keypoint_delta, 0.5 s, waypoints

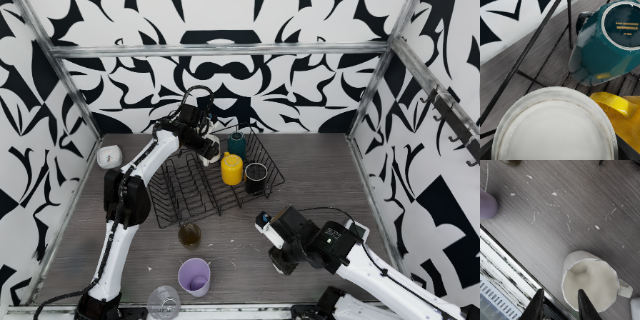R 104 722 259, -27 93 26, 68 -1 73, 37. L -122 765 680, 34 83 45, 80 1 -60, 86. Camera 889, 0 78 63, 100 0 0

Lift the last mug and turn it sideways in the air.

R502505500506505494515503499 L500500500467501523532501474
